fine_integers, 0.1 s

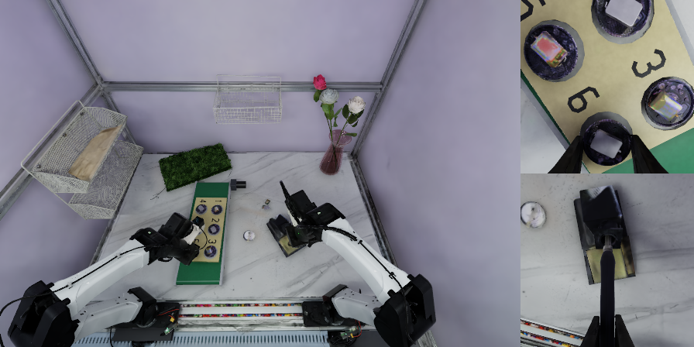R 207 -195 143, 23 7 -97, 30 -95 0, 12. L 193 185 69, 27 -16 -95, -52 -85 0, 43. Camera -126 -59 897, 63 -1 -77, -1 -100 0
20747,-19460,14305,-30435,-4732,-3800,1247,19305,18531,6929,29073,-8161,4751,4293

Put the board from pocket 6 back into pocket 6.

21167,-19380,14007,-30520,-4767,-3789,0,19604,18535,7203,28964,-8233,5017,3657
